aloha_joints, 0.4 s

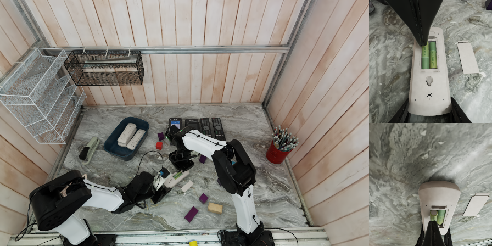R joints 37 117 87 -59 -12 88, 286 -42 45, -12 18 -98, -78 -63 -3, 0. L joints -51 95 24 32 0 0, 228 17 13, 48 -61 -63, -79 -61 0, 49. Camera -138 -68 891, 64 -1 -77, -2 -100 -1
[-0.892, 1.655, 0.419, 0.560, 0.001, 0.000, 0.52, 0.653, 2.035, 1.527, -1.036, -0.208, 1.543, 0.00]

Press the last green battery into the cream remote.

[-0.892, 1.655, 0.419, 0.560, 0.001, 0.000, 0.45, 0.654, 2.077, 1.508, -1.031, -0.196, 1.545, 0.00]
